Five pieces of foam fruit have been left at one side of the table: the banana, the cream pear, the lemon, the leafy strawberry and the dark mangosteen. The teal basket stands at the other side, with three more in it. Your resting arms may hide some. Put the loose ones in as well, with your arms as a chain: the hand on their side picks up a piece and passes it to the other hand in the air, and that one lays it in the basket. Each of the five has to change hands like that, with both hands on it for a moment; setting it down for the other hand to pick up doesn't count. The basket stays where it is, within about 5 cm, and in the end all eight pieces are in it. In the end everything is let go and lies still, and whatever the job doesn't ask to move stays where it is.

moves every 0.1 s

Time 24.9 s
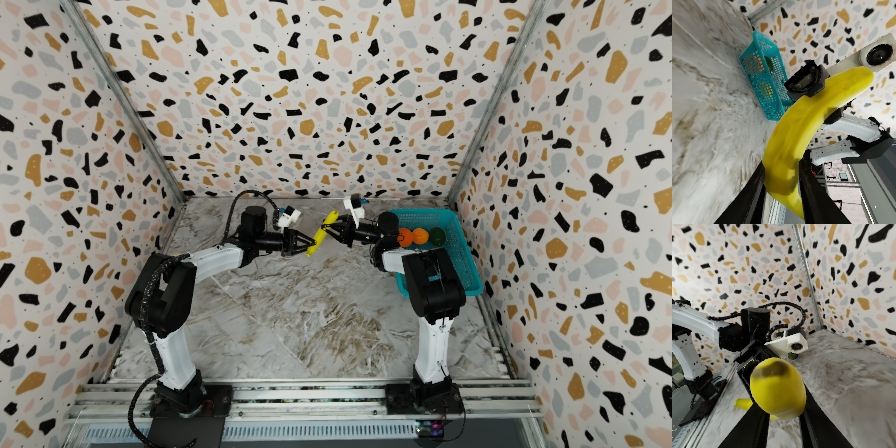C551 R489666382402492517513537592025 L485679371598521508522407469031

R499500500500500500475
R499500500500500500475
R499500500500500500475
hold
R498500500
L500500500499500500534
L500500499499500500534
R507501498 L494499499499500500535
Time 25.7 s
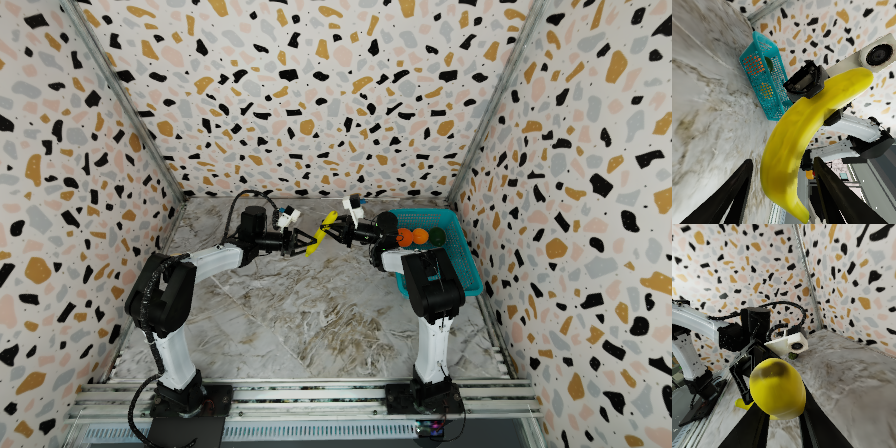C551 R489667382402492517513537592025 L485679371598520508522408469062

R518500497 L486497498499500500508
R537501495497503498490 L471497498498498502517
R552503489494504496490 L456497497498496504513
R558501486490507493490 L443497495497493508518
R553492483490508491490 L437498493496491511511
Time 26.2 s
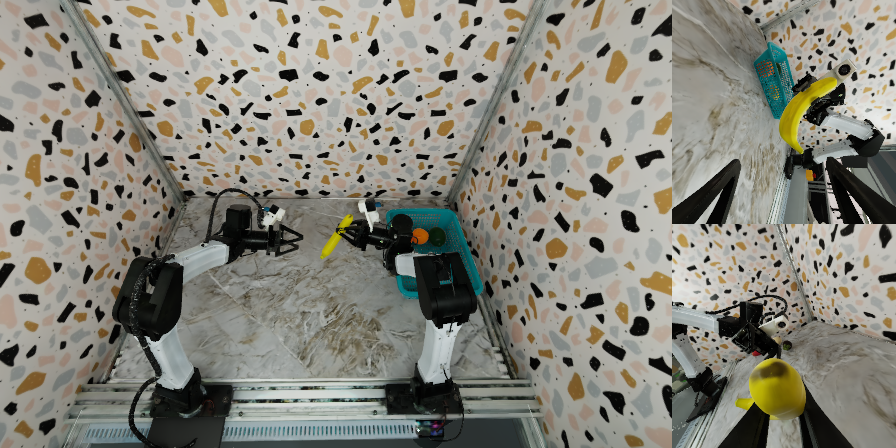C551 R503670382403498526522545587025 L471679373596525513528408473090

R543492481490507489490 L433503490493488516506
R538501481486508489490 L430509490490486519500
R536513482482509488490 L428511491488483524500
R538518483479510488490 L425511493487481526500
R540517483478512487490 L424511492486479529500
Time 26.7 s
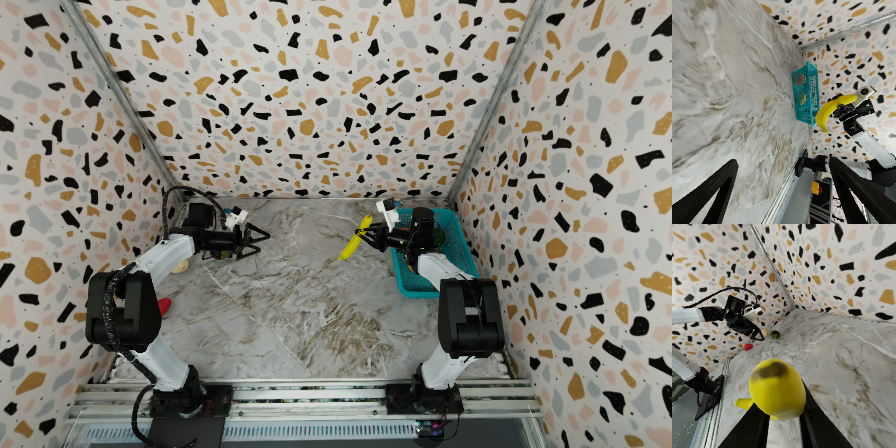C551 R516669379408515536538551577025 L446681373586544527548413490093

R541511483478513486490 L422513491485478531500
R545506482477515484490 L421514490484477532500
R548507479475517483490 L420515490483476533500
R556511475469521479490 L418515490483475533500
R562515471464525477490 L417514490483474533500
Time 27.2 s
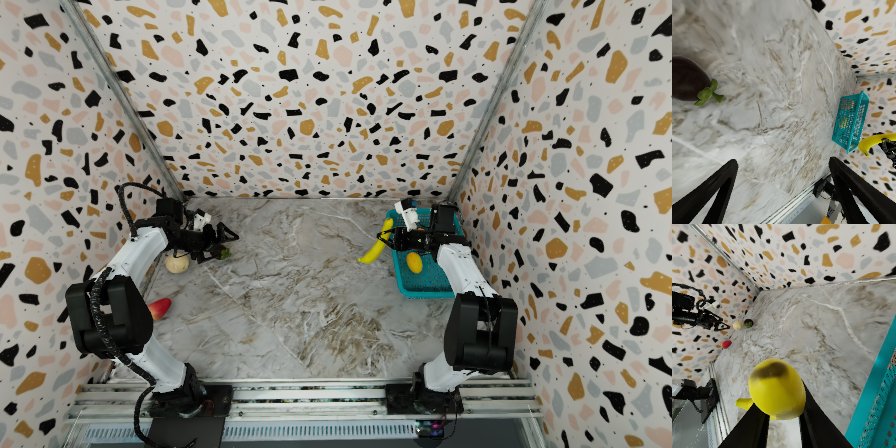C551 R536673377427549547568558545025 L414686373551577538575438524093

R568517469460528474490 L415514491483474532500
R572520465457530473490 L414516491482474530500
R576525463454532472490 L414520492482475528500
R579533461452534472490 L414525491481476527500
R581540458452535474490 L421525490483479523500
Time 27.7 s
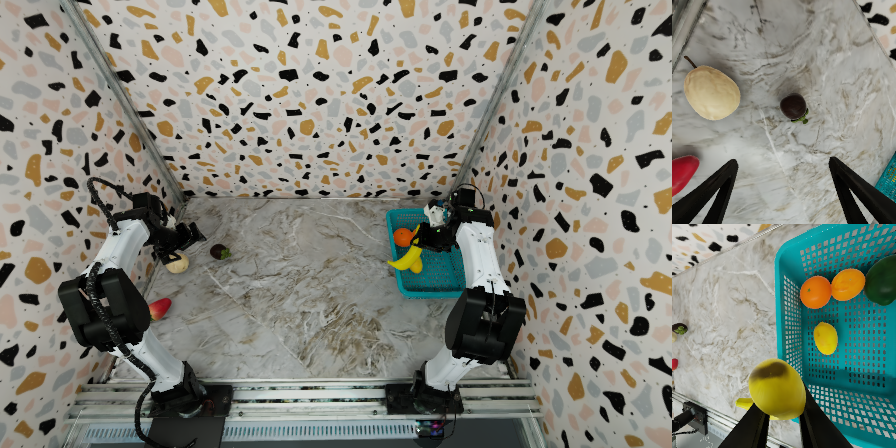C551 R563679371469589535593535492025 L384691374512593534580470553093

R582540456454534475490 L426522491486481521500
R566539461463529479490 L441521493489485516500
R550537467471523483490 L454520495491488513500
R527530474481516490490 L471518498494492509500
R514524481488512494490 L481515500496495507500
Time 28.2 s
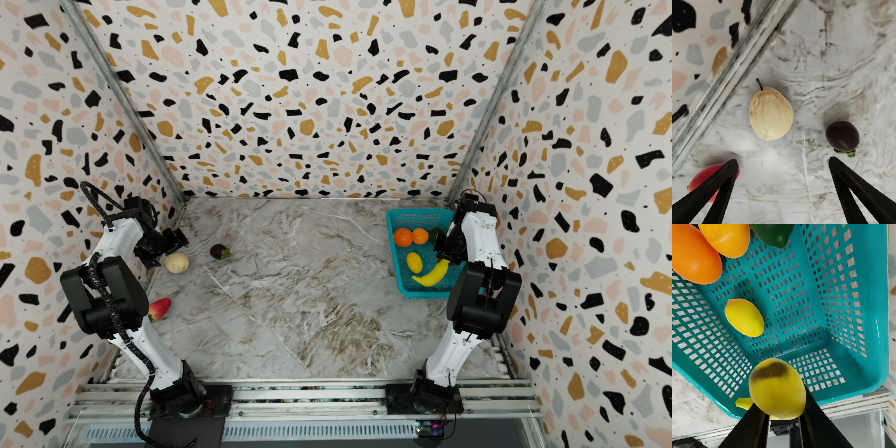C551 R584693364499600504591503460025 L368700373496597525575486564093

R505516485493509498490 L486508500498496505500
R502511488495507500490 L489506498498496504500
R502507491497506501490 L490506495497496503500
R501506492497505502490 L491507494496496503500
R500506491497505502490 L492507493495496503500
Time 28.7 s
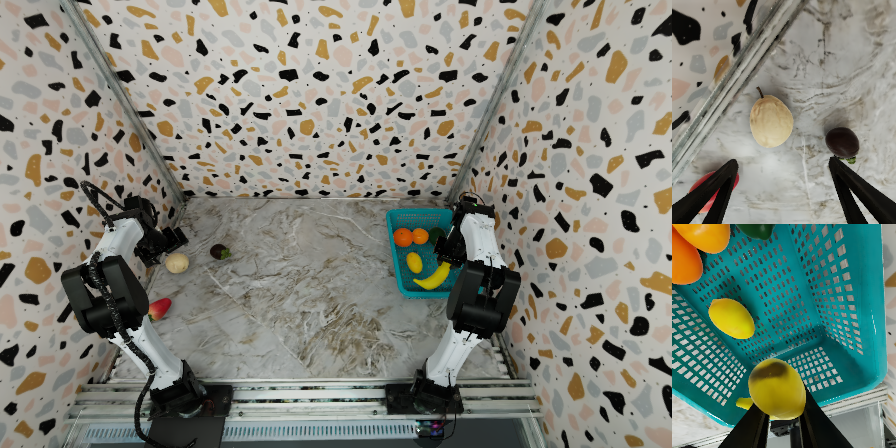C551 R586695362502600502590499457025 L366700375494596527575486564093

R499506491497504503490 L492507492495496503500
R498505492497504503490 L493507493496497502500
R498503495498502502490 L496504494497497501500
R499501496 L498502495
R500501497 L501502496
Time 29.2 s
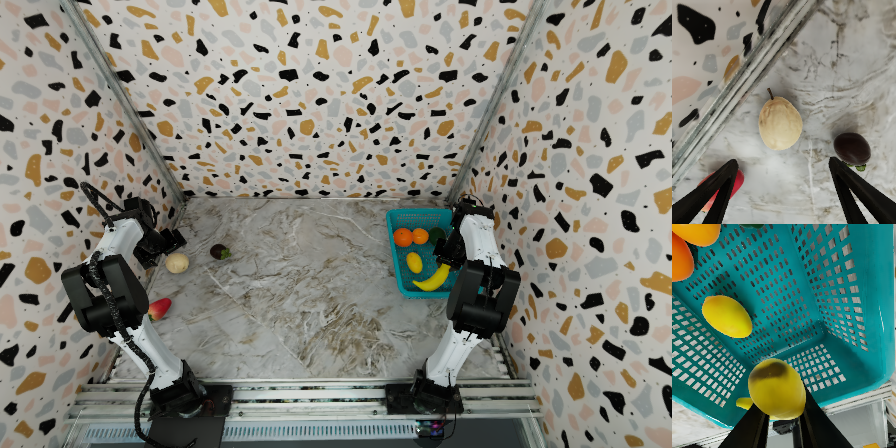C551 R585696361501600499589499454025 L364701373490597524573491567093

L502502497
L502502498
L502502499
L502501499
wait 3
R500506500 L499506502
R500512500 L497512504500499499500
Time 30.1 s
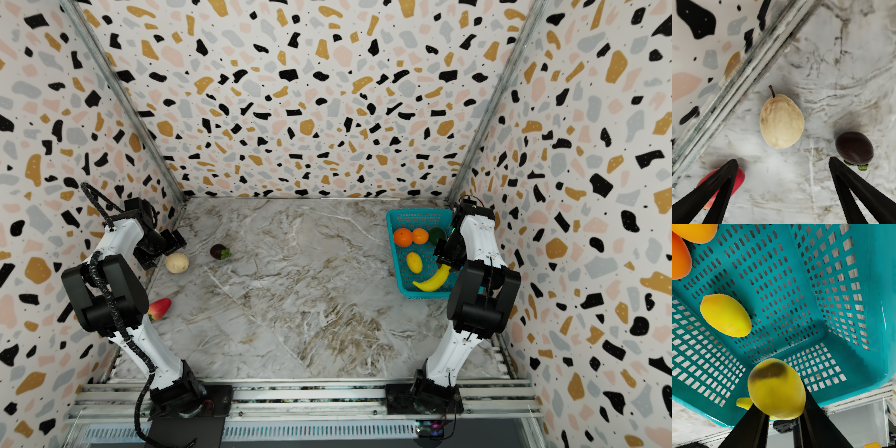C551 R585697360500600499589499454025 L364702373491597523573491568093

R500528500 L493527508501497499500
R501541502 L490538512502495499500
R501546503 L489541515503496499500
R503544506 L489537518504497500500
R504531509503500498490 L491524518505498501500
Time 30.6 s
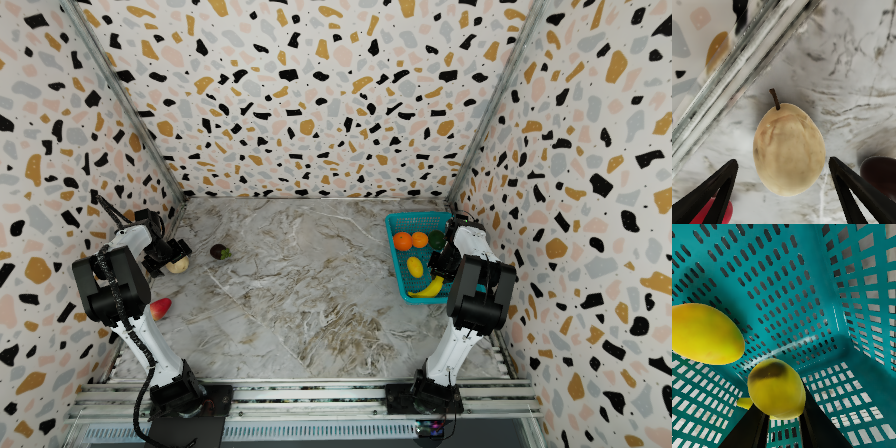C551 R584712358498600496589500454025 L362718374492598518570492571093

R504520510504500498490 L493513515506499501500
R503510509504500498490 L495503512505499501500
R503505507503500498490 L496499509505500501500
R503503505503500498490 L497499507504500501500
R502502504 L497499506503500500500
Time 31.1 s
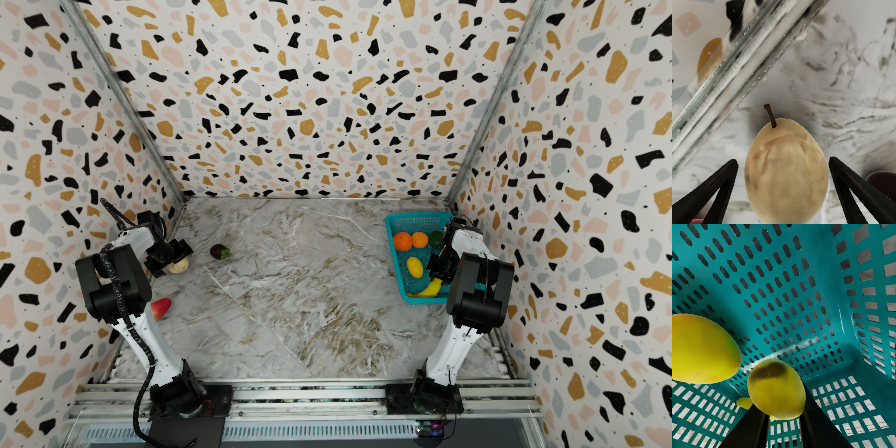C551 R584716359499600497589500454025 L361720376491597521570491571093

R502502503502500499520 L498499505502500500495
R502501504502500499520 L498499505502500500495
R502495503501500499518 L498499505502500500460
R501490502 L498499504502500500460
R501476502 L498499503502500500460
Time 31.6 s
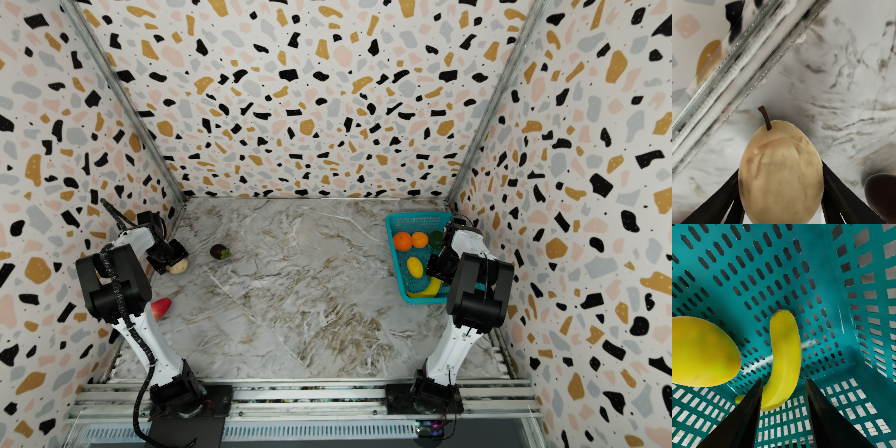C551 R585716360499600498589500454044 L361720377491597522570491571061

R502461503 L498499503501500500460
R495446504503499501500 L500489501501500500460
R486437501503497503500 L502478499500500500460
R466440499505494508500 L518459496504506500490
R451446499507492512500 L533441494508513501490
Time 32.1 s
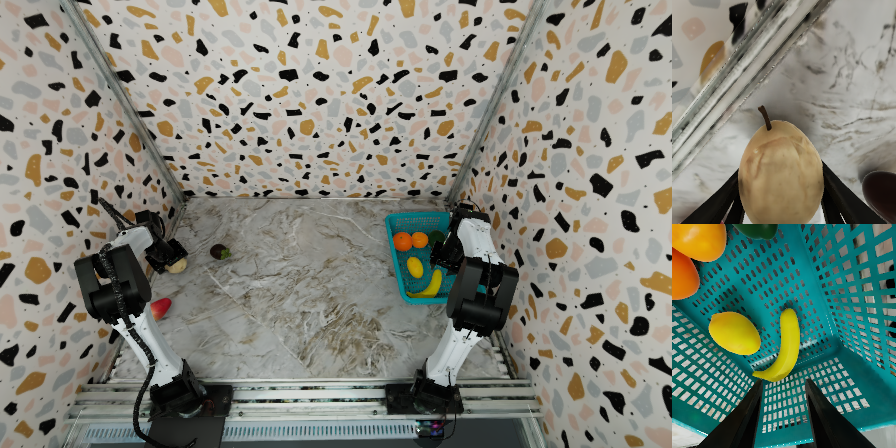C551 R582700363497600502589504455044 L361718376491597522570490571061

R435457499509489518500 L557434493515525502490
R429464501511487522500 L576435493520535502490
R429468504514487525500 L588449495525545502490
R428471505515486526500 L589459499528550502490
R425474505516484528513 L586465503532554502490
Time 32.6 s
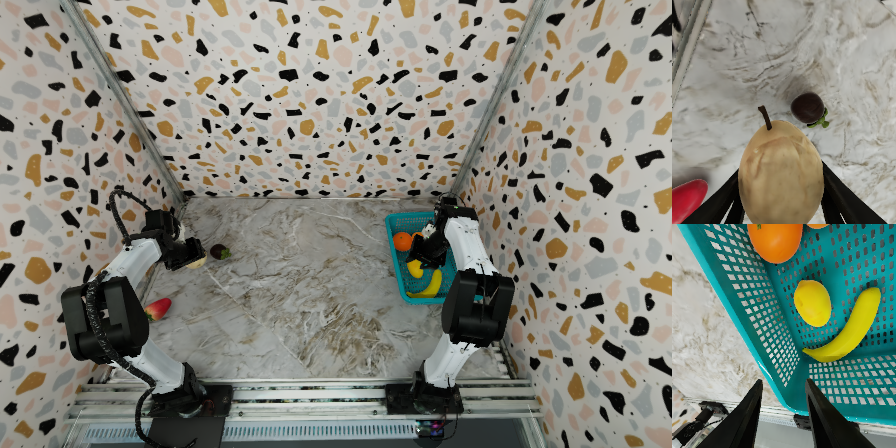C551 R558691363471595509590530470047 L390700371507589544593478531061

R424474508519483529513 L585463507535556503490
R424473510520482530517 L584461509538558503490
R424470511522481531511 L585460508540559502490
R424467513523481531516 L586460506541559502490
R424466512523481532511 L588461503541560501490
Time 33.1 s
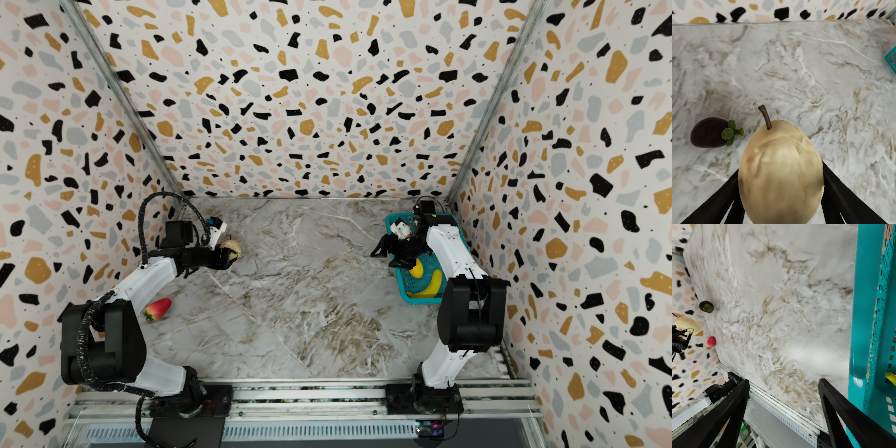C551 R532688364440579514579561493074 L420694372543571556589479459061

R425463512523482531516 L591460501542560501490
R425460512522484530511 L593461499542561500490
R429457511521486528512 L595467497540559499490
R433456511519487526506 L596467497539557499490
R444457510516490522500 L592463498538551497490
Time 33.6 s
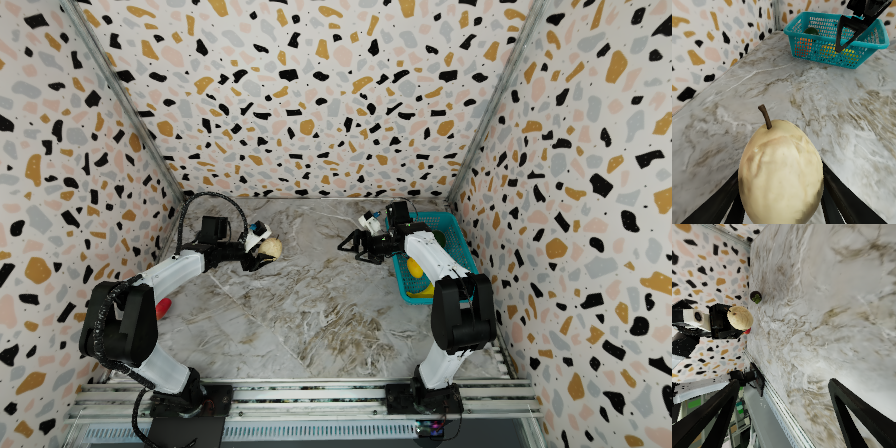C551 R508683367419558514559579515092 L451689371575554538545500411061

R452460509514492518500 L588463497535546496490
R465468506510494514500 L575468496528535496490
R473474504508495511500 L563475496521526496490
R482481503506496508500 L546480495514517496490
R488485502505496506500 L535483498510510496490
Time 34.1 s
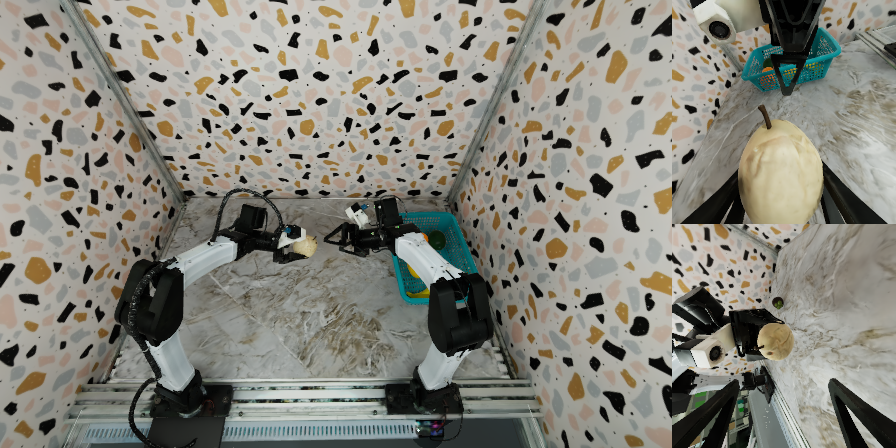C551 R497675369412545514548584525092 L479684372587546517506525403061

R490487500505496505500 L522484499508506496490
R491489500505496504500 L514483500507504496490
R491488500505496504500 L509483501506503497490
R492489500505496504500 L508484501506503497490
R493490500504497504500 L508484501506503497490
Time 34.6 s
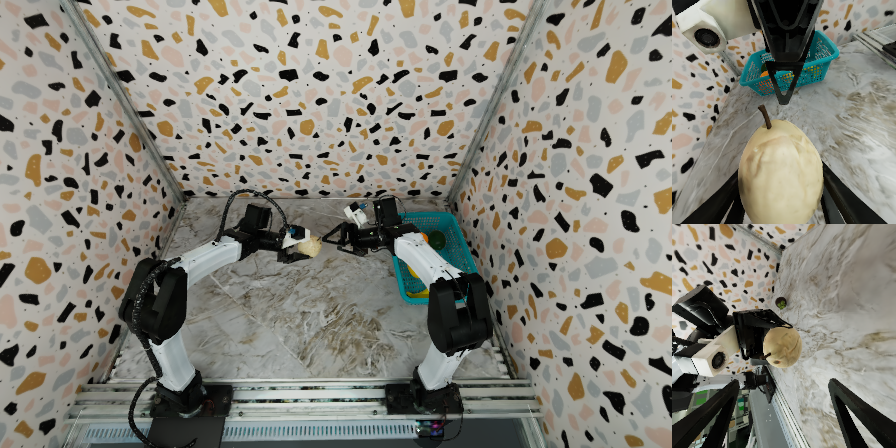C551 R496674369411543513545585527092 L482683371588545516503528404061

R495491501503498503500 L507485500505503497490
R497494501502499502500 L506486500505503497490
R499496501 L505490499503503498490
R500498501 L503493498502502498490
R500498501 L502496498
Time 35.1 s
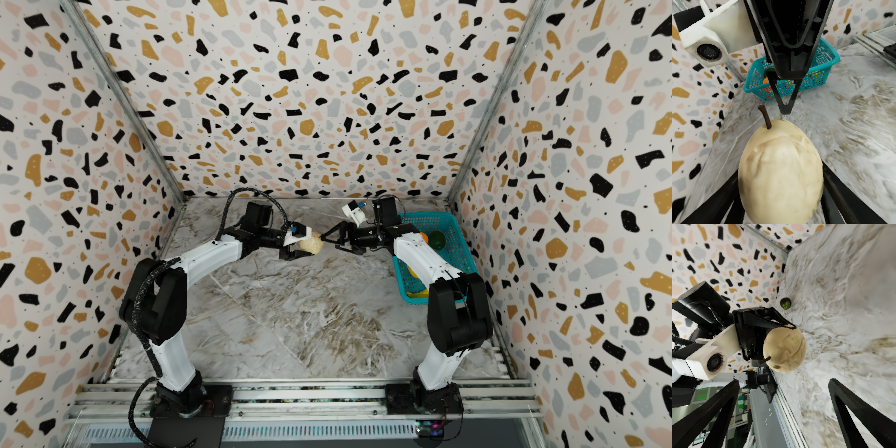C551 R494672369410541513543586529092 L484680372589542516502531405061

L501498497
L500499498
L499500498
L499501498
hold
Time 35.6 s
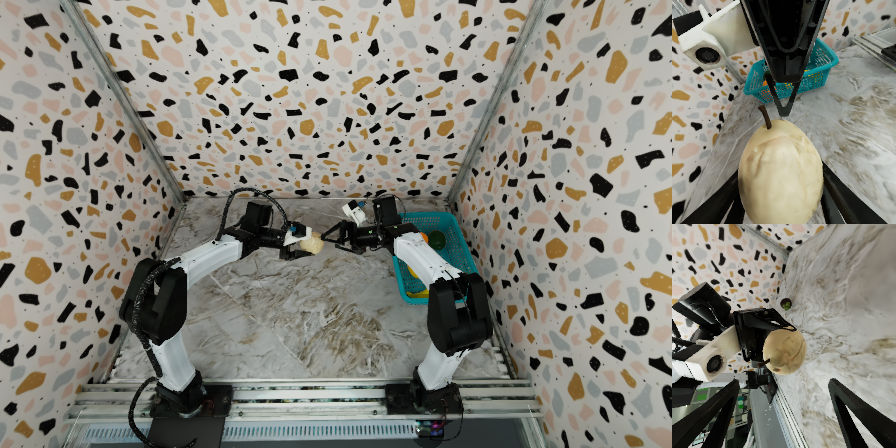C551 R494672369409540513542586529092 L484680372590541515501532405061

hold
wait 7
L500498500
L500498500
R495503501 L500498500
R491505502 L500498500
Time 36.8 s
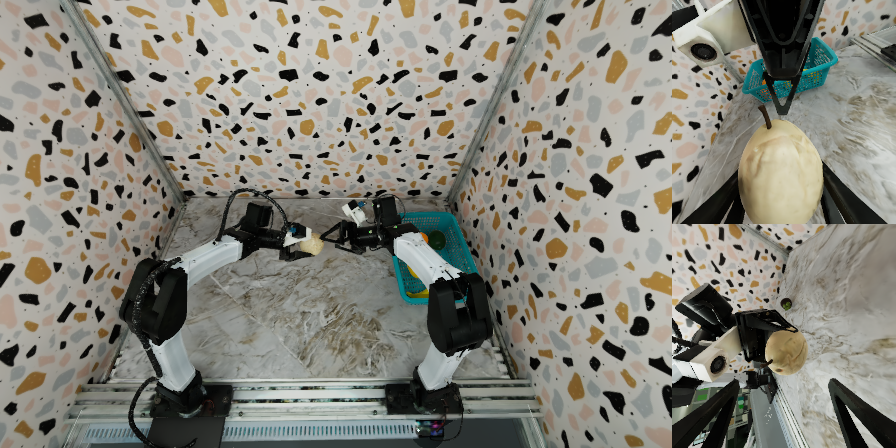C551 R494672369409540513542586529092 L484680372590542515501531405061

R478511506 L500498500
R469516511
R464519513
R464516514502502500500
R475508513504503500500
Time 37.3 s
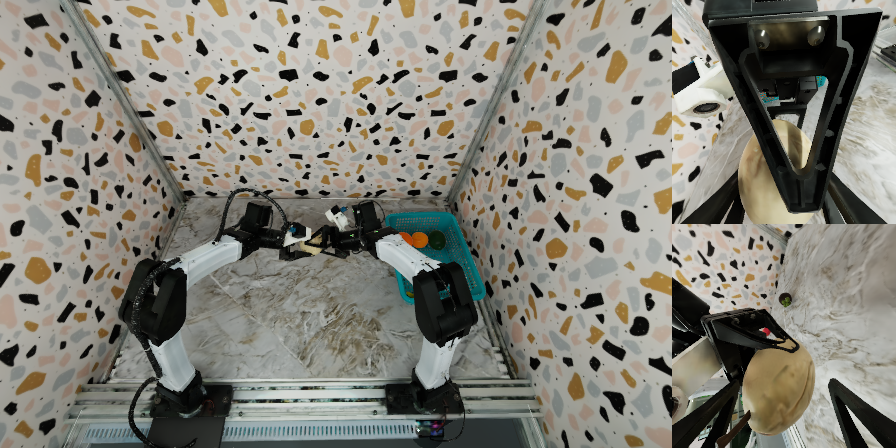C551 R482679369410542509543586527092 L484680371590541515501531405061

R484501513505504501500
R494497511505504501500
R498497510504503501500
R499499507503502500500
R500500505
